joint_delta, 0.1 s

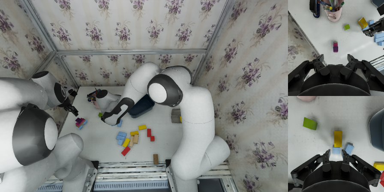R joints 22 33 31 -121 -30 146 17, 327 163 43, -1 1 -100, 22 -98 -1, 42. L joints 40 -29 -25 -164 -17 135 14, 324 406 192, 0 0 -100, -48 -88 0, 85. Camera -124 -66 895, 64 -2 -77, -2 -100 1

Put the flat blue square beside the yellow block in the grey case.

R514520482510482512511500 L500500500500500500500501
